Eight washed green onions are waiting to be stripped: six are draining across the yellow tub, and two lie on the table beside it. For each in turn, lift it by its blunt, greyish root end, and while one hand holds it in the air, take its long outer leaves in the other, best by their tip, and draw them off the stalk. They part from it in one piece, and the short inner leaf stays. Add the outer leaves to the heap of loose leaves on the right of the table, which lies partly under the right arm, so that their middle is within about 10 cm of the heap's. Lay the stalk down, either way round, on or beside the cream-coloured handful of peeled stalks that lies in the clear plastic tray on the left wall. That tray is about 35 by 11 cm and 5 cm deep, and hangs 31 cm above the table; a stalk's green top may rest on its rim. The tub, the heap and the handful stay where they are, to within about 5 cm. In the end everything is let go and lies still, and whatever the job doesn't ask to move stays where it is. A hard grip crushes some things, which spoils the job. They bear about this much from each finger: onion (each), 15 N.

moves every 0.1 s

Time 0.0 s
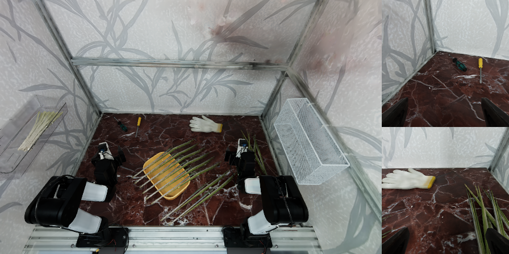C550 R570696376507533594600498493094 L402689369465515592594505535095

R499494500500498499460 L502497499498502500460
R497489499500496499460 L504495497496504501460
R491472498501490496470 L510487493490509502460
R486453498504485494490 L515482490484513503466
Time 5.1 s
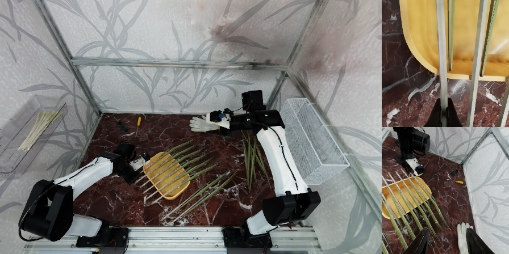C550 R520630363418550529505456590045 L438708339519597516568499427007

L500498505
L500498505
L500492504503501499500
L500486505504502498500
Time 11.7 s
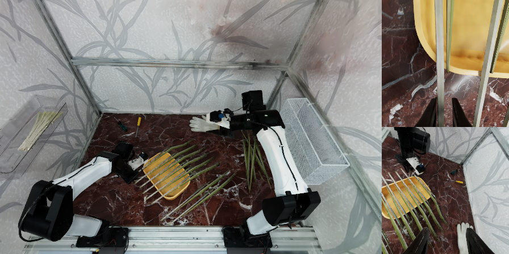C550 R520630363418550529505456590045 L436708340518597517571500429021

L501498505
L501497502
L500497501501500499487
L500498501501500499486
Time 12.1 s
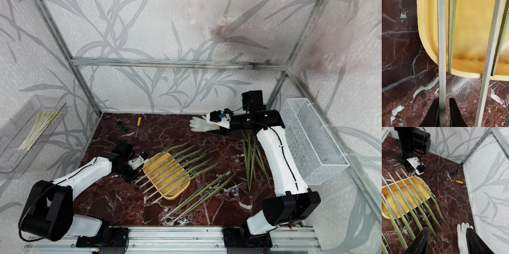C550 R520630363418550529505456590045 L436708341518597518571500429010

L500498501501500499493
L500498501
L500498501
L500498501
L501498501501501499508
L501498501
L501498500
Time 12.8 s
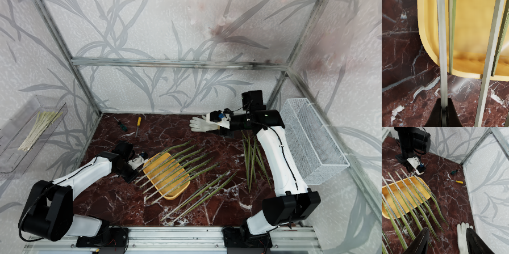C550 R520630363418550529505456590045 L436708341518597519571501429006

L502498500
L502498500
hold
hold
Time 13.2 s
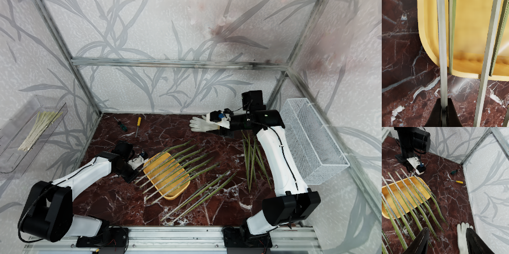C550 R520630363418550529505456590045 L436707341519596519570500429006

hold
hold
hold
hold
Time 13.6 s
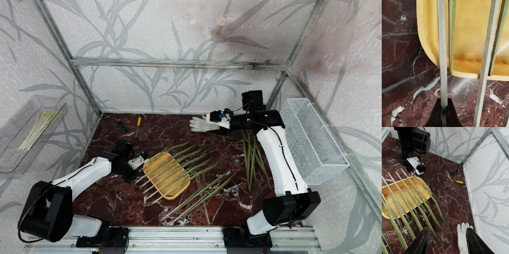C550 R520630363418550529505456590045 L436707341519596519570500429006

hold
hold
L500494501501499499500
L500488501502499498500
L502470503506499495500
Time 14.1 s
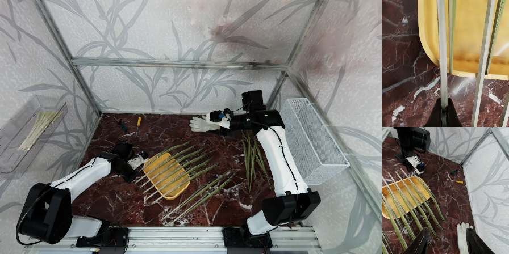C550 R520630363418550529505456590045 L437705341520596520570501429006

L503456504509499492500
L505435506513500487500
L507421507515502483500
L510414502516506480500
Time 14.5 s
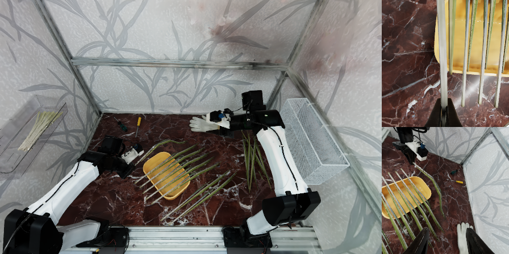C550 R520630363418550529505456590045 L438685343532588536570503429006

L513414497515509479500
L516417491513514478500
L518417488513518477500
L519423486512521477500
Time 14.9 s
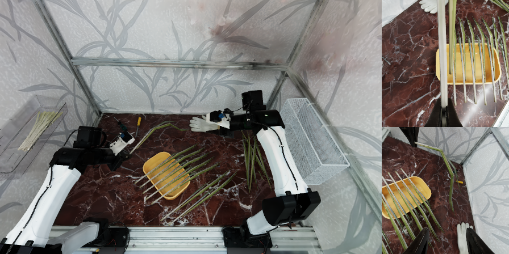C550 R520630363418550529505456590045 L440658342554571545563502422006

L520429483511523478500
L519441483510522481500
L517451485508519484500
L514467489504515488500
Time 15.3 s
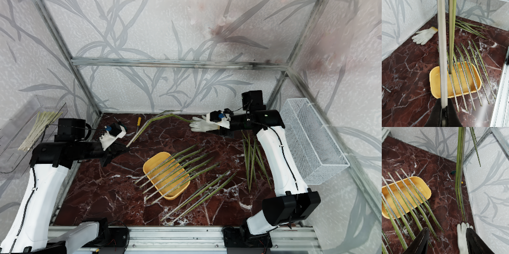C550 R520630363418550529505456590045 L444640338572555542548504412006

L510477493502511490500
L507487496500507493500
L503492499500504495500
L502494501500502497500
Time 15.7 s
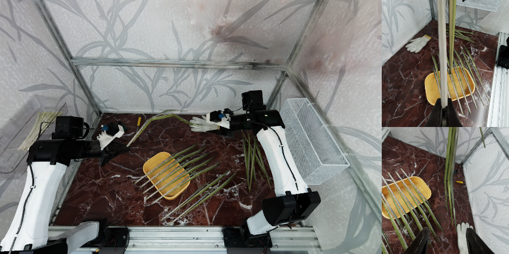C550 R520630363418550529505456590045 L446637336578551537542502409006

L501495502
L501495503
L501495503
L500496503
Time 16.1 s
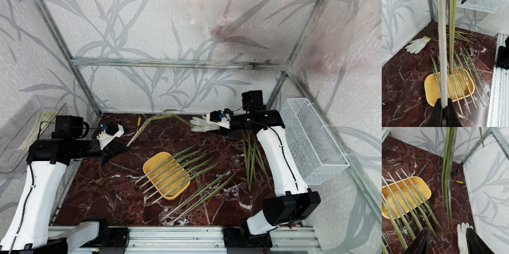C550 R520630363418550529505456590045 L446636337578550537541502409006

L500498502
hold
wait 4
R496503502
R493506504
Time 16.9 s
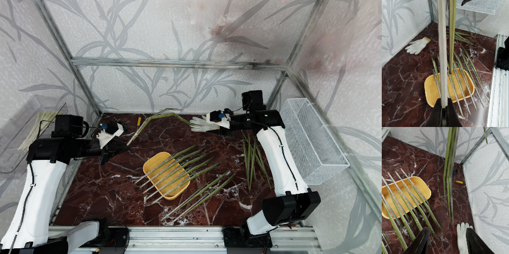C550 R520630364418549530505456589045 L446636337579549537541502409006

R483514509
R474522512500500499500
R471525515501500499500
R472523518
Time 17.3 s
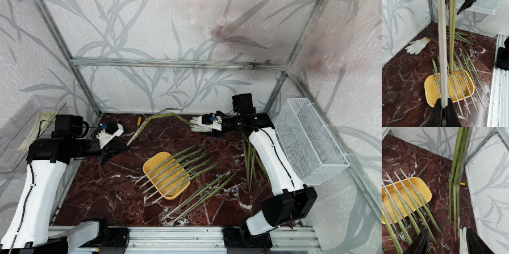C550 R513635365418550528503455589045 L446636337579549537541502409006

R480518518
R486515516501502500500
R492510512
R495507508
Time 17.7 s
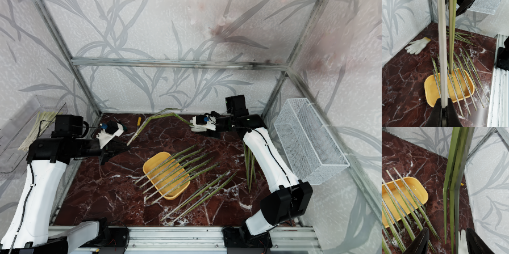C550 R509638368418549530504453588045 L446636337579549537541502409006

R496507505499500500462
R496508504499500500462
R496508503498500499481
R496508503
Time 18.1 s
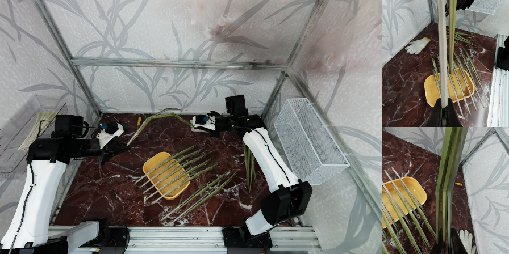C550 R509638369418549530504453588006 L446636337579549537541502409006

R497507502
R499504502
hold
hold
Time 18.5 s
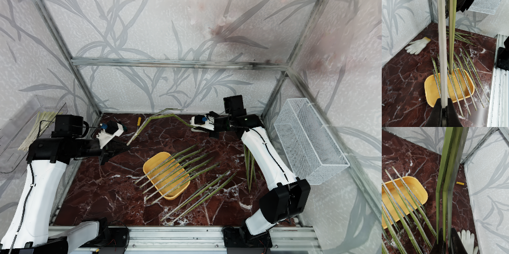C550 R508640369419550529504454589005 L446636337579549537541502409006

hold
hold
hold
R505498503501502499500 L496499501500499501500
R511497505501504498500 L493498501500497501500
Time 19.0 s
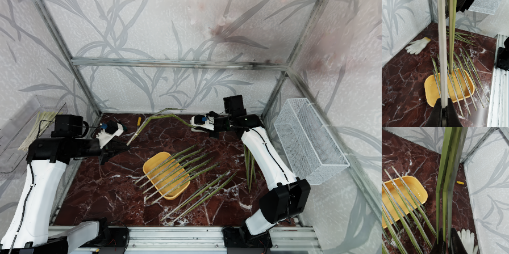C550 R509640370419551530504454589005 L445635337579549537542502409006

R528493513502511495500 L484497501500493502500
R542488520502516493500 L476496502501490504500
R563483529503525489500 L464493502502484506500
R576482534503531487500 L457491501503481509500
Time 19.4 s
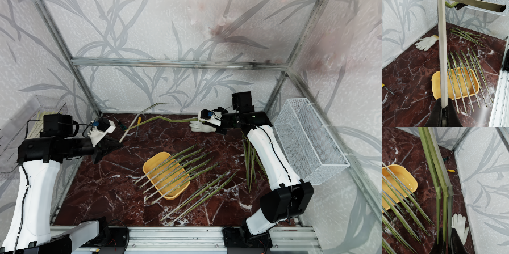C550 R521636376429555545516450585005 L437633339572550547553503415006

R583491536500536486500 L447491501503477511500
R585500537497540487500 L442490500502475512500
R584508537495543489500 L439491499501473512500
R584510537494545490500 L438492499500473512500
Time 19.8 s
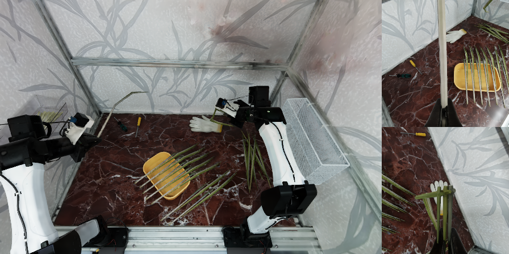C550 R546636388460563566541448575006 L419628340550554568575512435006

R584508537495546491500 L438494499499474512500
R585505537496547491500 L436494499498474512500
R587505534497548491500 L435496498496475513500
R588506531497548491500 L434496497495475513500
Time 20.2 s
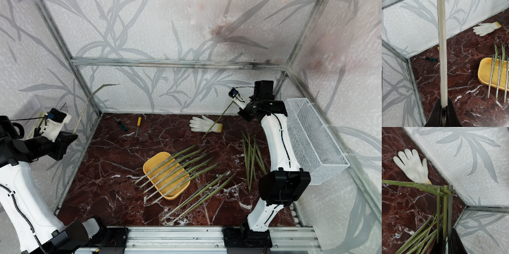C550 R570640400497569572566447553005 L399624341523557579588522458006

R586515513494547489500 L434496494494476513500
R584523496491546488500 L434496492493476513500
R568534464486538487500 L433496489491477513500
R555539444484530487500 L433496488490477513500
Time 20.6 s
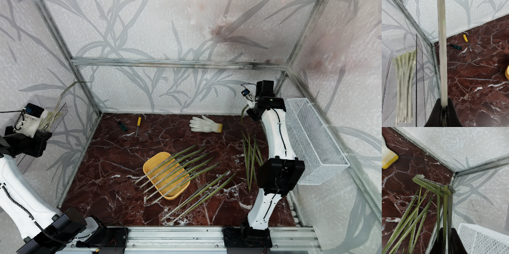C550 R590652399532576557577444531005 L379620340496562578593531480006

R542544427483523488500 L432497486489478513500
R534536422485518488500 L433499484488478512500
R531528426489515488500 L435503481485479512500
R530528433492513489500 L438506479483479511500
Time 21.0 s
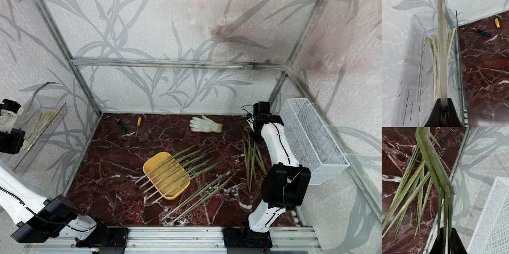C550 R598671375547583531577444532006 L359618337473567569591540496006

R528539439493511490500 L450516477480482509500
R526546444494510491500 L461524475478484506500
R523552453496508492500 L475530474477488504500
R521554461499506493500 L482530475477491503500
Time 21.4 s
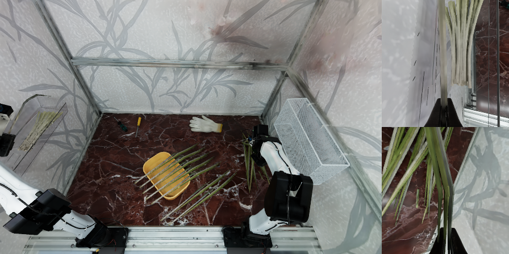C550 R603692354554583515576445533006 L348623332461576552589545501006

R519551471503503494500 L488530477478493502500
R517547479505502494500 L491534479478494500500
R515535489507500494500 L493533483480495499500
R514526496508499495500 L495529486482496499500
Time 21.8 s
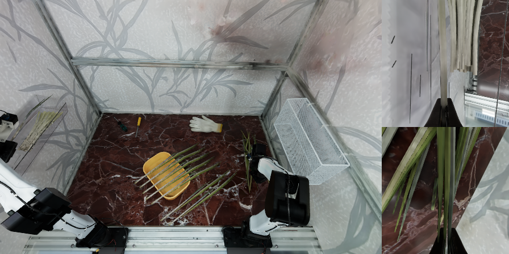C550 R605710343555582512576444532006 L347631327459584536589545498006

R513516501506499495500 L495522488485497500500
R511511502504499496500 L496518491488498500500
R509504503503499497500 L496514493491498500500
R508500501 L497511495493499499500
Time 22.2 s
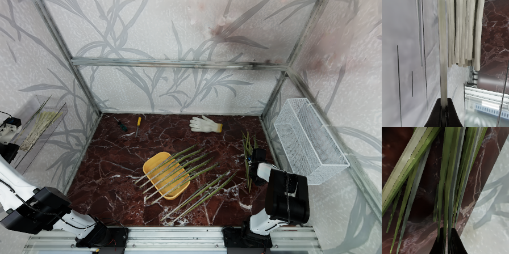C550 R607715344557581516575441530006 L346633325458586529589545496006

R507499499 L498510497494499499500
R505499498 L498509497495500499500
R504500496 L498507498496500500500
R504500495 L498506498496500500500
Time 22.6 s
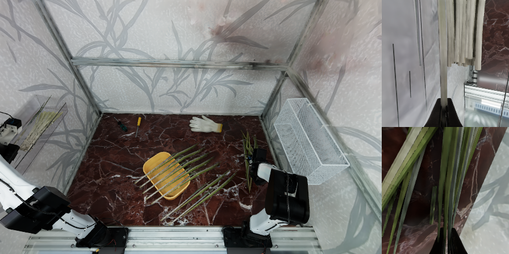C550 R608714344557580517575440529006 L346634324459587527590544496006

R504500495 L499506498496500500500
R503499497 L499505499
R502499499 L500504499
L500502500
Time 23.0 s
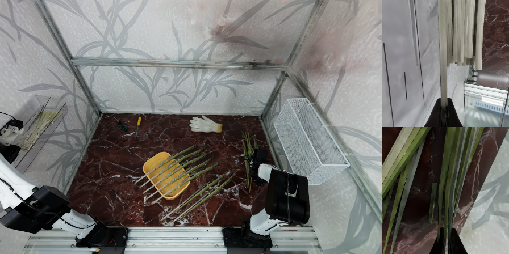C550 R608715343558580516574440530005 L346636324459588525590544494006

hold
hold
hold
hold
R498494500500499501539 L502494501503501501515
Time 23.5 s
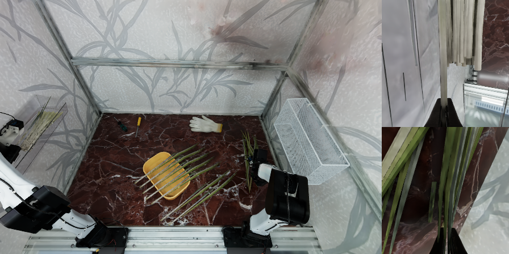C550 R608714343558580516574440530014 L346636324459588524590544494009

R496488501501497502539 L505488501506502502515
R490473502502493504521 L515471503514505506509
R484459505503489507500 L525454505522508508500
R473443509505482511500 L552452507528510505500
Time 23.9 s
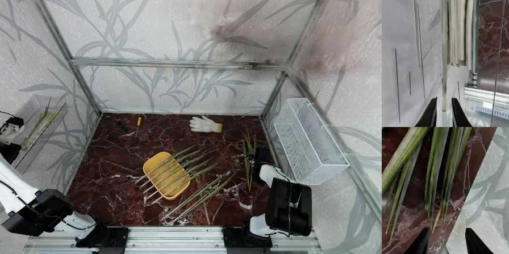C550 R607706343556580521573440533044 L350630325458584535588547494020

R463434512505476515500 L573459508530510500500
R449434511505470518500 L587481510527511493500
R439439509503466521500 L592498513523511487500
R427448508502462523500 L585518514514512484500
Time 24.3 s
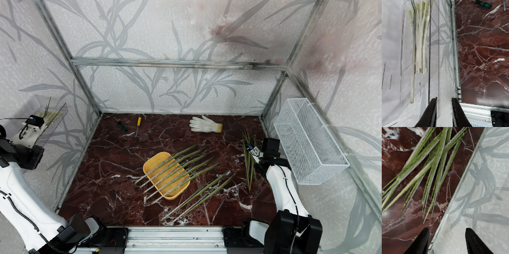C550 R597683349538582542571444544044 L377627325468576557589544491020

R421453508502460524500 L577530513507512484500
R416454507503459525500 L567544512499514487500
R414452507504459525500 L558553509493514490500
R413450508506458525500 L550557508489514493500
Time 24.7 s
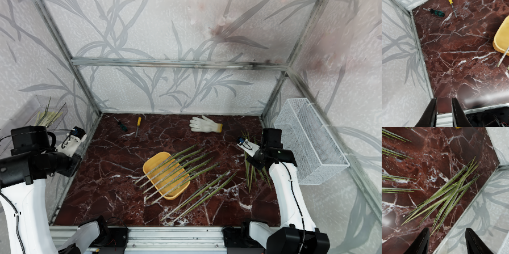C550 R576668354503583555560454566044 L402644328494583555590528466020

R413448508507458525500 L546559508488514495500
R413450508506458526500 L545559509488515496500
R413449507506458526500 L546559509488515496500
R414447505506458526500 L547559511488516496500
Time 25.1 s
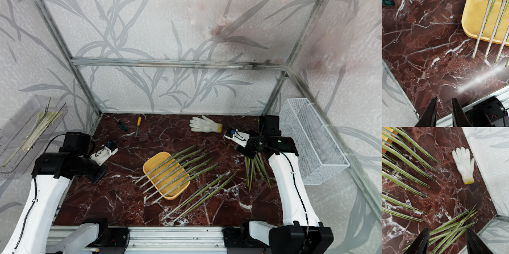C550 R554652360466575556541458581044 L419667328509593535579515441020

R415445503507459526500 L549561513488516495500
R422448501507461524500 L546558513490513495500
R428451498506464523500 L545552513494510494500
R440458496504469520500 L539541513498506494500
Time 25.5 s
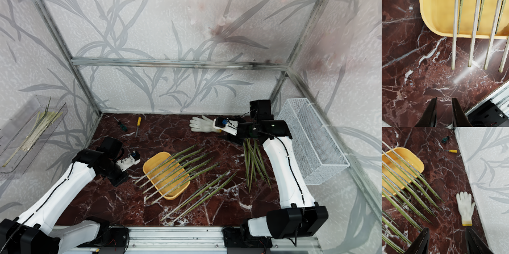C550 R533639365435562545519457588044 L433688329514598517567503426020

R448463494503473517500 L534533513501502494500
R461472492502479514500 L524521512503499494500
R470479490501484511500 L518513510504498495500
R479486489499489509500 L511505508503497495500
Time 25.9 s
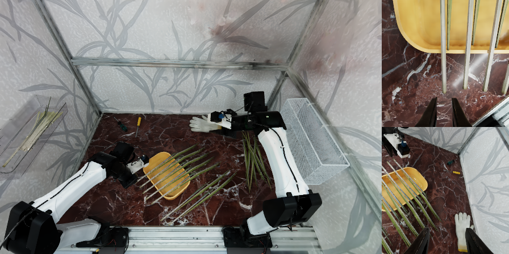C550 R524632366424554536509455589044 L439696331517597517565502424020

R484488490499491507500 L507501506502497496500
R487490492499493506500 L504499503501497497500
R488491493499494505500 L503499501500498497500
R489492493499494505500 L503499500
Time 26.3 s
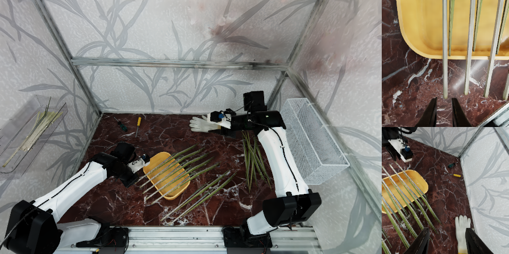C550 R523631365422553534508455589044 L440696332518597518566502425020

R489492493499494505500 L503500499
R491493493499495504500 L502500499
R494496495499497503500
R497498497
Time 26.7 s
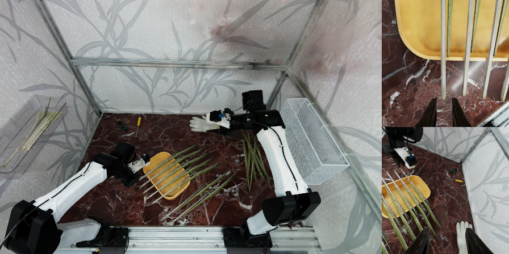C550 R520630364419550530506456589044 L441696332519596518566501425020

hold
hold
hold
hold
L501505502
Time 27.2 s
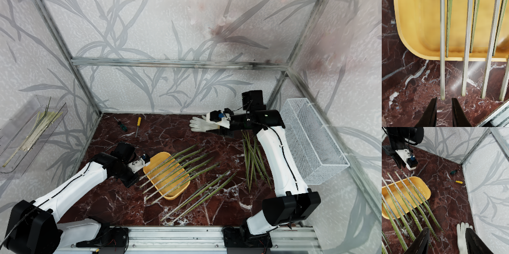C550 R520629363418549530506456590044 L441696332520596518566500425020

L502512503
L504523505
L505532508
L506528509
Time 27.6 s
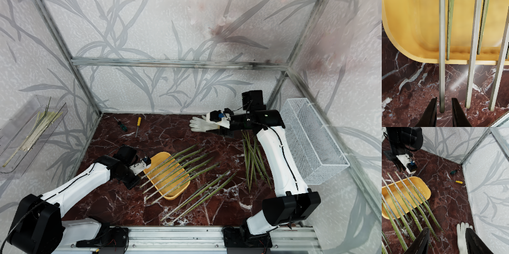C550 R520629363418549530506456590044 L441704332519597516567499426020

L506520510
L506507510504500500500
L504502508503500500500
L502500505
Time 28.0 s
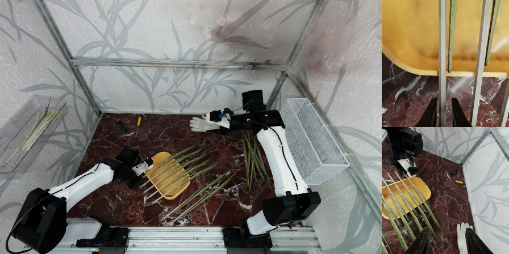C550 R520629363418549530506456590044 L443707334520596518567500426020

L500499502
L499500502500500501487
L499500502500500501487
L499500502500500502494
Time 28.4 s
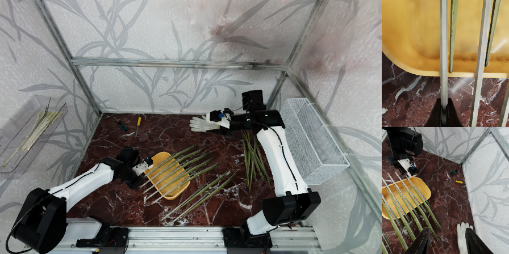C550 R520629363418549530506456590044 L443707334520596518567500426007

hold
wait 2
L499493502501501500500
L500487503503502498500
L500470504506504494500
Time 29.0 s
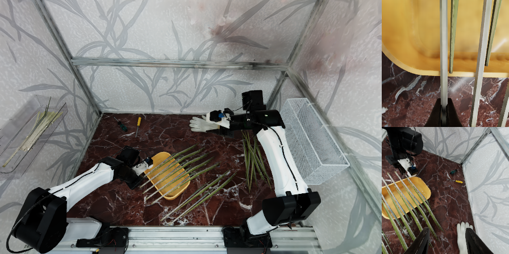C550 R520630364418550530506456590044 L443707334520596517567500425007

L502453506509506491500
L503430509514509485500
L505417508516511481500
L506412503516513478500
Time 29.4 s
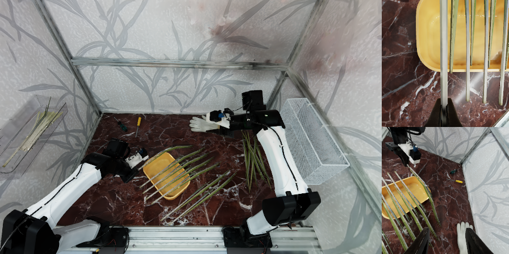C550 R520630364419550530506456590044 L442686338533589530564503423007

L508411498515516476500
L511412494514517475500
L513412491515518474500
L515418488514519474500
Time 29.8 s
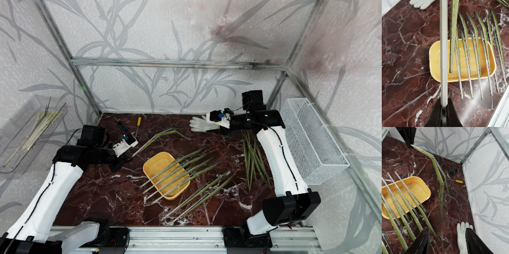C550 R520630364419550530506456590044 L442660340555574539556502417007

L515422487514518475500
L515435487512516478500
L514445488510514480500
L512461489507512485500
